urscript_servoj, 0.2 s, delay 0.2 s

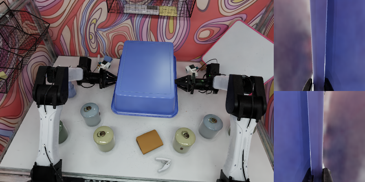R joints -3 135 90 -13 -80 25, 487 -164 81, 15 98 -15, 12 -17 -98, 13. L joints 0 139 97 -18 82 -22, 491 136 76, 7 -99 -12, -12 -13 98, 13. Camera -123 -3 736, 64 4 -77, 6 -100 0
servoj([-0.0495, 2.3618, 1.5749, -0.2230, -1.4013, 0.4347]) # right
rq_move(220) # right
servoj([-0.0064, 2.4342, 1.6875, -0.3068, 1.4324, -0.3846]) # left
rq_move(220) # left

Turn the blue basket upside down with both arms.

servoj([-0.0413, 2.4280, 1.6427, -0.4359, -1.2840, 0.3957]) # right
rq_move(180) # right
servoj([-0.0171, 2.4927, 1.7775, -0.5088, 1.2745, -0.3914]) # left
rq_move(178) # left
